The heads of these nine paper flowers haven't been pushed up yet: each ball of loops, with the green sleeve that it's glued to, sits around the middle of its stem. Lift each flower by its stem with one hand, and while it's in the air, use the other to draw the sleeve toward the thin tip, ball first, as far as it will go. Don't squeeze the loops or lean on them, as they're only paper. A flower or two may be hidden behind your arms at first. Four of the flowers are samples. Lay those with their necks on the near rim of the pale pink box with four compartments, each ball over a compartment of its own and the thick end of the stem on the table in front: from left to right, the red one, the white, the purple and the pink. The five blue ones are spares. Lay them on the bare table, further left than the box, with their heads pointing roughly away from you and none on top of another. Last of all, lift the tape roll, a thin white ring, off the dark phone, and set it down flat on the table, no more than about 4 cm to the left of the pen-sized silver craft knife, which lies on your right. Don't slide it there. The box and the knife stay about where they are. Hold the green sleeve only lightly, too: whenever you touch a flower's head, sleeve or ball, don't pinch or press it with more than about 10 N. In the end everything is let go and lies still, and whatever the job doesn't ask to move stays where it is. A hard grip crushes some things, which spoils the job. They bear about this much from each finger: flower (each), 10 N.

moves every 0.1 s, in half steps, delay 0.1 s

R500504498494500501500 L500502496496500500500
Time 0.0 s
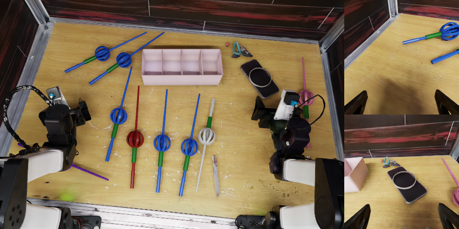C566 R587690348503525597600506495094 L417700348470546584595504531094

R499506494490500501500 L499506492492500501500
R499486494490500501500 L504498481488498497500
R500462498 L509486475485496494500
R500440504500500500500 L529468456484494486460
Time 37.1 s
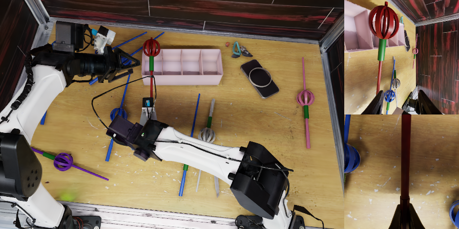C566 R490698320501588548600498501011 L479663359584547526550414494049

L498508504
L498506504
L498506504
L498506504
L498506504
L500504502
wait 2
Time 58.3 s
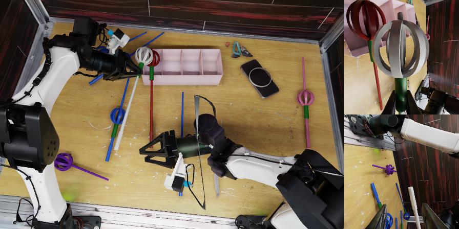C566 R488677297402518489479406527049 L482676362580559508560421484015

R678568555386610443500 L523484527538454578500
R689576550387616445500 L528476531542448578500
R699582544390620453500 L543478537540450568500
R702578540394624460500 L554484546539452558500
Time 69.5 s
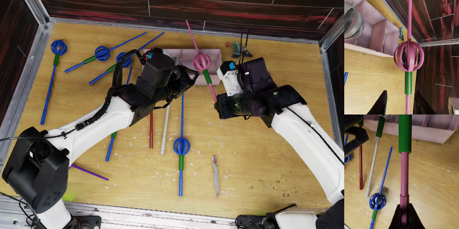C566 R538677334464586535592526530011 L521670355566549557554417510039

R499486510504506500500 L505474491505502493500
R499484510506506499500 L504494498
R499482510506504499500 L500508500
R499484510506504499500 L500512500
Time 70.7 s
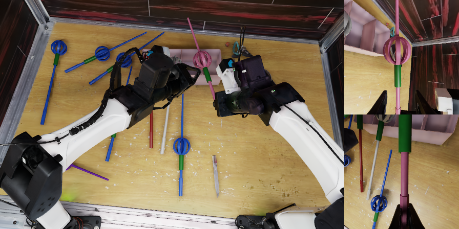C566 R538676336466586537593525527011 L522664354569544558551414506039

R500496500 L500508502
R500496498 L500508500
L500506500
L500504500
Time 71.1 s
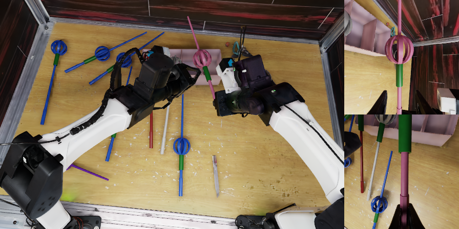C566 R538676336466586537593525528011 L522665354568545557551414506039

hold
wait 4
L504502503
L511504509502498500500
L528514515
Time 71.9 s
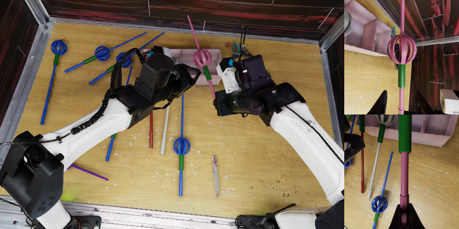C566 R538675336466586538593525528011 L522666354568546557551414507039

L543516519
L555508524508498497500
L556500528509498495500
L546488527511498495500
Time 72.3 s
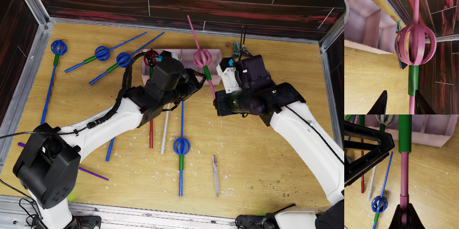C566 R538675336466586538593525527011 L528674355568549555554416508039

L535484524509496493500
R494500497 L522486515507496495500
L514484512507496495500
L508474513507496495500
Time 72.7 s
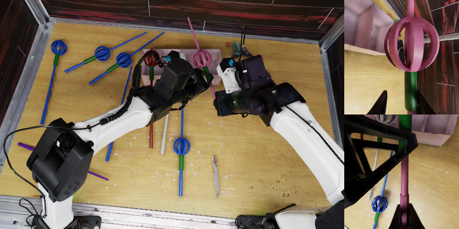C566 R538675336465586537593525527011 L533676357568548555554416507039

L506472513507496493500
L506474513507496495489
L506474513507496495489
L505476511505496495494
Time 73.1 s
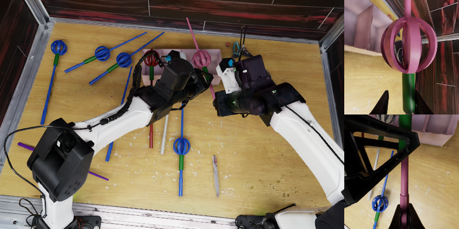C566 R538675336465586537593526528011 L533674358568547556553416506029

L503486508
L500496502
hold
L500502498500500500485
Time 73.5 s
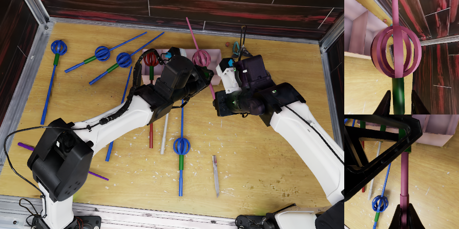C566 R538675336465586537593526528011 L534672359568545558552415505029

L502502498500500500485
L500502498500500500491
L502502496
L502502496
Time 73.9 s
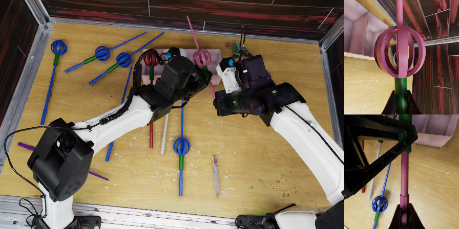C566 R538675336465586538593525528011 L533672359568545559552415505015

L502502496
R502504496 L500502498
R501504494 L500502500498504500500
R504504485 L499502508
R507506477 L494502517
R508506467 L491502529
R508504463 L488498538
R505504457 L482494549
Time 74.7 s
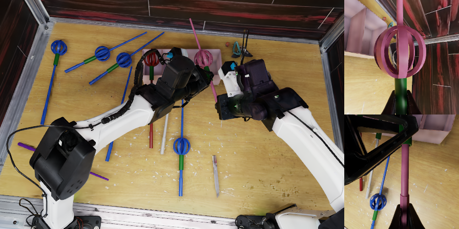C566 R539676333467586539593524527011 L535673359569545557551414505015

R505504455 L476494553
R502506453496500502500 L474498551
R502508453 L474500550
R501508456 L475502545
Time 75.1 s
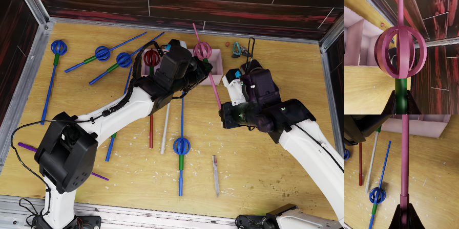C566 R542676327466585540593524528011 L534671367570543557550414504015

R501508458494500501500 L477502545
R500506466494498501500 L477502539
R498508470494498501500 L478502533
R497508474494498501500 L479506525
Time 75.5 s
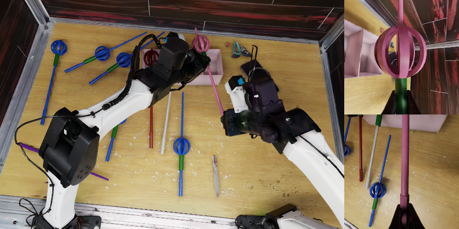C566 R543676323466585540593524527011 L533671371570543557550414504015

R495510476494498501500 L480506519
R495508478494498501500 L482506518498498504500
R496508480494498501500 L482506518
R496508482494498501500 L482504518
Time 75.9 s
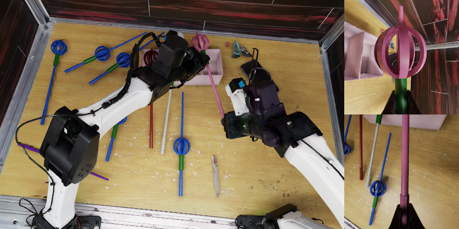C566 R543676321466585540593524527011 L532671372570544557550414504015

R494506485494498501500 L482504518
R494506487494498501500 L482504518
R494506487494498501500 L482504518
R494506487494498501500 L482502516
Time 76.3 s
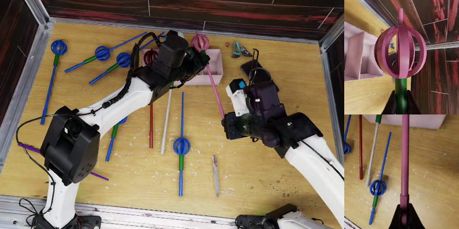C566 R543676321466585540593524527011 L532671372570544557550414504015

R495506489494498501500 L484502514
R497504490 L489502507
R499504492
R499504494
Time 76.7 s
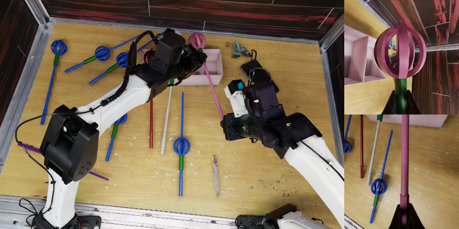C566 R542676320466586539593525527011 L530671374569545557551414505015

R500504496
R500502496 L498496502
R500502498 L500496502
R500502498 L500496502
L500496504
L500496504
L500496502
L498496502
L498496502
L498496502
L498496502
L498494502502498500535
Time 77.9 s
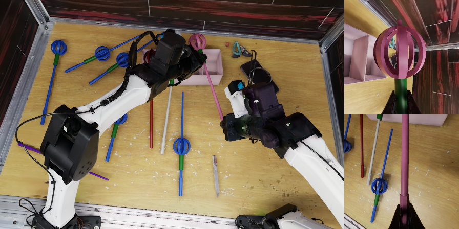C566 R542677320465586538593525527011 L530672374569545556552415505015

L496494502502498500535
R500498504 L496494497500500500520
R500494514508500499500 L499496490
R500494516508502501500 L482492482503508506500
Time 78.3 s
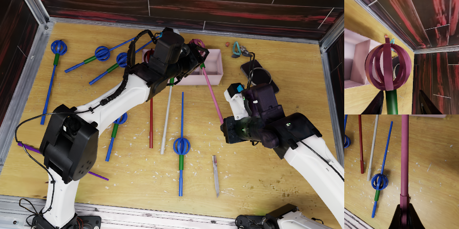C566 R542678317465587534593526527011 L529671375568545558552415505049

R500494516508502501500 L463486478505510511500
R505494526516508496500 L421486477516514528500
R512498535521516491500 L390478475523518540500
R514514537530530484500 L358480479531526559500
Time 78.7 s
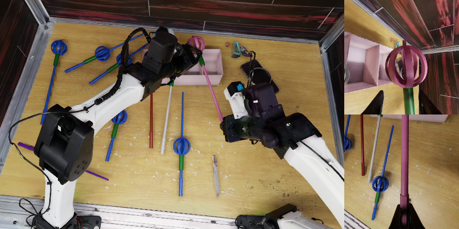C566 R542677320466586539593524527011 L519672376563548560561421499049

R516526536536542480500 L343490485537532574500
R511550525540548479500 L331510488535540588500
R511562523544552481500 L327528489530544597500
R512570515536544482500 L325532489522550602500
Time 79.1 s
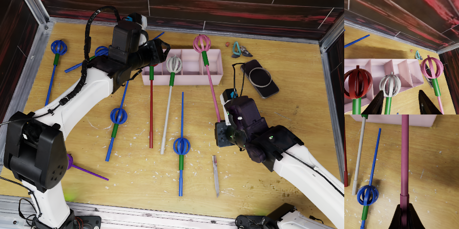C566 R541686320481584550598511519011 L494668381552555566582446481049

R512566513530538484500 L325528487518554603500
R510542519523530489500 L330514490514560599500
R510524517515522494500 L333504498512562595500
R510500519514516498500 L337518502507564590500
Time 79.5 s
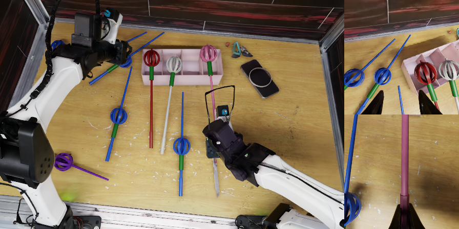C566 R541699318496581559600499508011 L463671385533569565591493460049

R510494515510512501500 L343550505498564587500
R511496509508510499500 L351594502486564580500
R511500505506508499500 L360612505481562573500
R513500505504508498500 L381616500479556557500
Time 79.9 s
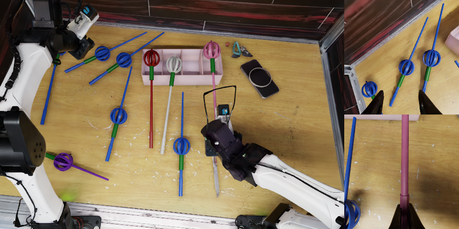C566 R541698320497579562600500505011 L434674391517576563574533441049

R510502503504506498500 L401614498481548547500
R510500503504506498500 L437596492484538530500
R508502501 L463582490484530520500
R504500500 L489554491489520507500
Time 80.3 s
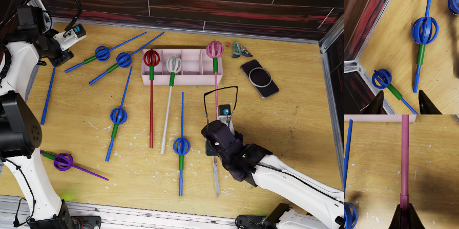C566 R542699320499578563600499502011 L415690393509583554552543426049

L505534491492514501500
L515520488494508497500
L517514488493506495500
L516516486491504493500
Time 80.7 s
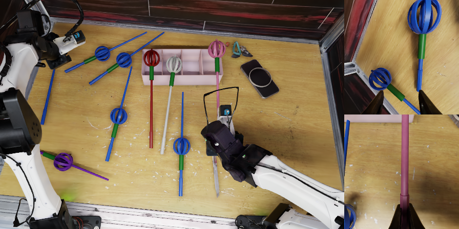C566 R543699320500577563600499501011 L412694394508584553545545423049

L516516484491502493500
L518516486491502493500
L518516486491502493500
L516516486491502493500
L516516486491502493500
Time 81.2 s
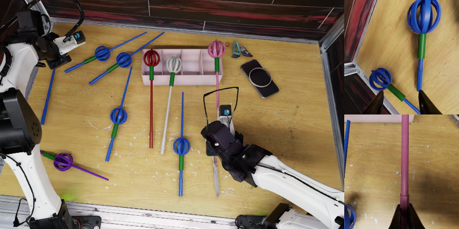C566 R543699320500577563600499501011 L412694393508585553544544422049

L515514488493502493500
L511510493495500495500
L507504495
L504504498
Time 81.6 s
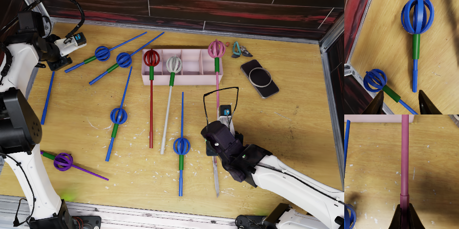C566 R543699320500577563600499501011 L413696392510586550545541421049

hold
hold
hold
R495504505502498504500 L500506502502500500491
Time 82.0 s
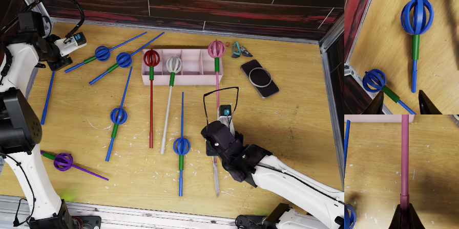C566 R543699320500577563600499501011 L414696392511586550546541421049

R491508509505498505500 L499510508504500502491
R491528511505498505500 L499524510504500502494
R491546509505500505500 L498532516506500501500
R496564502500498502500 L500548514506498501500
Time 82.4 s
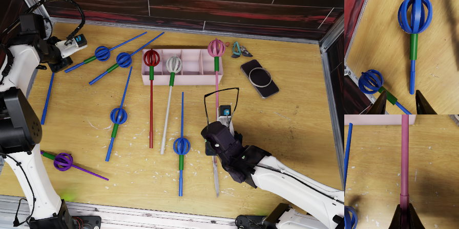C566 R542702321499576565600500501011 L414699392511586550546540421040

R498566500500498500500 L499556512
R498552500498498500500 L501554512
R498540500498498500500 L500548514506500503500
R496520502 L500532514506500503500
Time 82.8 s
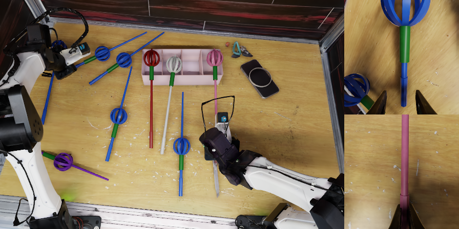C566 R543711320501578563600498501011 L414709391511587548547538420040

R496512502 L501522512
R498508500 L501508512
R500508500 L501500510
R500510498 L501502506
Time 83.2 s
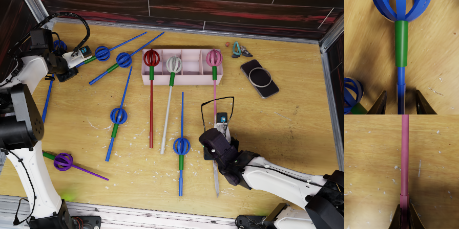C566 R543711320500577564600499501011 L414712392511586550547540421040

R502510498 L502502504
R502510498 L502502504
R502506498 L502502504
hold
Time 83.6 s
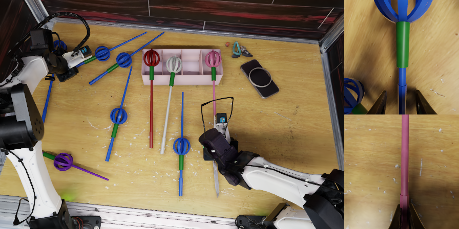C566 R542712320499577563600499502011 L414712392511585551547541421040

hold
R502502498
R502502498
R502504498
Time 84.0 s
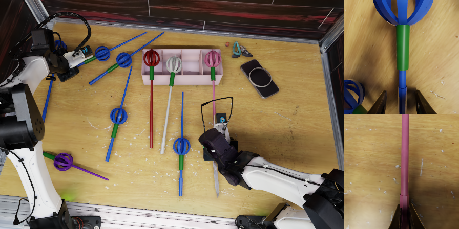C566 R542712320499577563600499502011 L414712392511585551546541422040

R502502498 L498502498
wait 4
R502502498500500500516 L498508498498500500478
R502502498500500500516 L498512498498500500478
R502500500500502500510 L498510498498500500479
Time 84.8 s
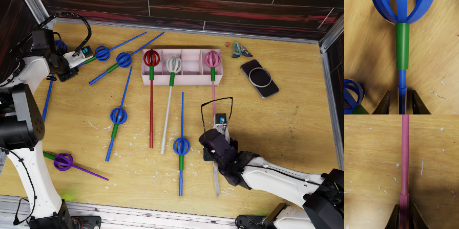C566 R542713320499578563600499503021 L414713392510586551546541421025

R498496504 L500504500500500498490
R498496504 L500502502500500498495
R498494504
R498494504
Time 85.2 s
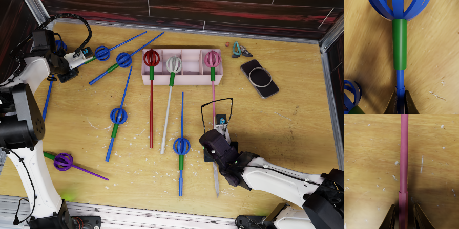C566 R543713319499578562600499503027 L414714392509586550546541421011

R499494506
R504494500500502498500 L502498498
R507492495498504496500 L502496496496500498500
R503474492498504500500 L505480489494500497500
R495452493501506506500 L506466483491498495500
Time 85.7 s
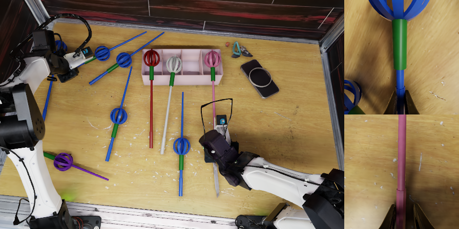C566 R544714318501580561600497502027 L414714392509586550546540421011

R465420506507510527513 L520442469484492488500
R436398518511512545513 L533418460482488484500
R398386541515514571507 L561396442477480475500
R372384556515514589500 L586374427474476469500
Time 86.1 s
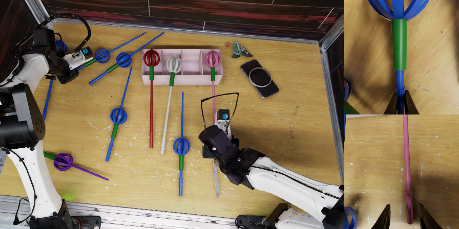C566 R539703321494576564599510497039 L416713387511591540552529419011

R349386569511512603500 L610358414469470461500
R334386580509510612500 L623356404465466458500
R329386585508504616500 L628366396460464452500
R329382585508500618500 L631378387456462451500
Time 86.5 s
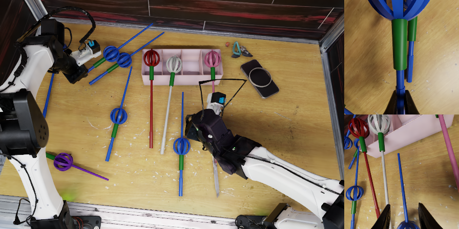C566 R516688333464562570581557491039 L434698374522595524566503425011

R339382582505496610500 L629384384456462449500
R346382579507490604500 L629382386455462447500
R371394568506488586500 L624384390460466450500
R394410555506488570500 L618390391462470454500
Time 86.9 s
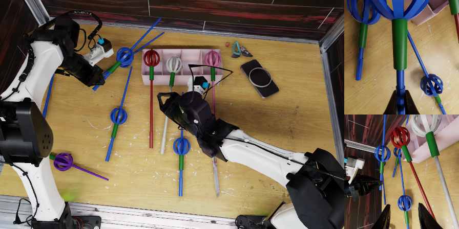C566 R493678345440541569548587490039 L453687359540591508575473440011

R430430537508490547500 L599408403467478462500
R455444524508492533500 L583420417474484469500
R475456513509494521500 L554436443483488478500
R485464508508496515500 L535446457492492483500
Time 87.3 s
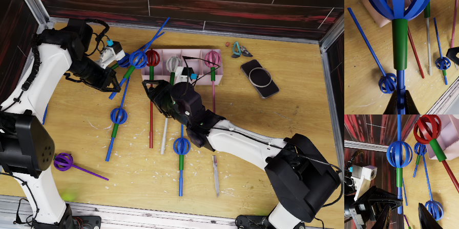C566 R486673349433530568533594490039 L466680348551586498575455452011

R489468505507496511500 L519452472499496488500
R489470505507496509500 L511454478501498490500
R489472505507496509500 L510454483505500491500
R489472505507496509500 L510454485505500491500
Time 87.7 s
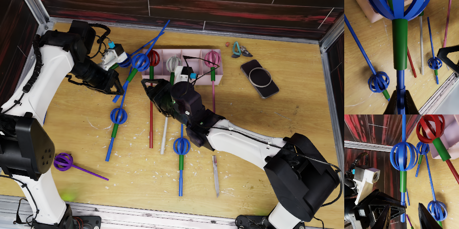C566 R485672350433529568532594490039 L467680347552585496575452455011

R491476505507496507500 L510454485507502491500
R494486503505498505500 L510454485507502491500
R498494500 L508460487507502493500
L505474491503502496500
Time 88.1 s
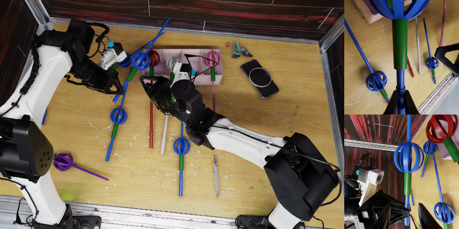C566 R484669350431524568528596494039 L468675345555584498574451454011

L503492496
R500504500 L500504500
R502504500 L500506504
R502506500 L501506506
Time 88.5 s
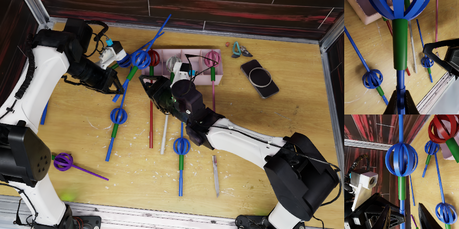C566 R484669350431524568527596494039 L468673344556583498573450454011

L501506506
R502504500 L501506506
R502504500 L499506506
L499506506
R500504500 L498506504
L498506502
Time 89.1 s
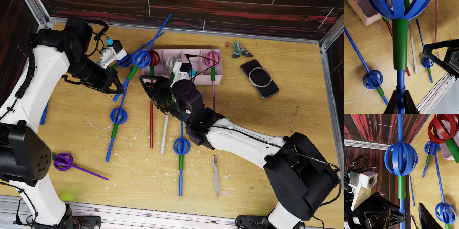C566 R484669350431524568527596494039 L468674345556583498573450454011

R500504498
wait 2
R494506503
R489508507
R474510519
